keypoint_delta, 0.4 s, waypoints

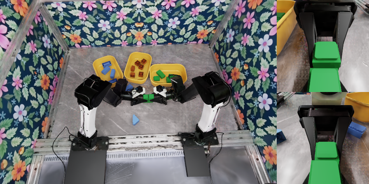R 74 852 418, -94 33 -2, -2 1 100, 31. L 33 862 420, 94 34 2, 2 1 -100, 31. Camera 896, -1 88 48, 100 1 0

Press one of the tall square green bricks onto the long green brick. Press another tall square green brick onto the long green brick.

R499500501499500533501499470 L500500500499500531500500468
